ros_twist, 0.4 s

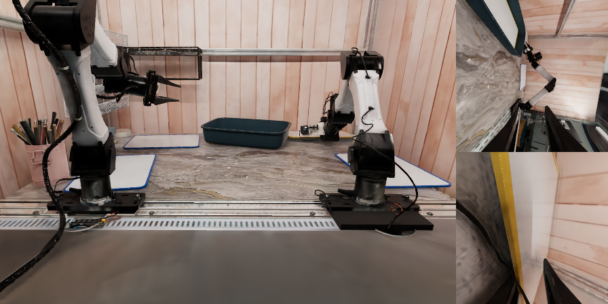R 611 -394 23, 86 0 -51, 51 0 86, 34. L 301 172 230, 32 -92 -21, 9 -19 98, 39. Camera -591 5 314, 96 1 -29, 1 -100 0

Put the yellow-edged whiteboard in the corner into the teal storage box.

right_twist: {linear: {x: 0.004, y: 0.000, z: 0.023}, angular: {x: 0.00, y: -0.05, z: 0.01}}
right_gripper: {position: 0.004}
left_twist: {linear: {x: 0.000, y: 0.000, z: 0.000}, angular: {x: 0.00, y: 0.00, z: 0.00}}
left_gripper: {position: 0.040}
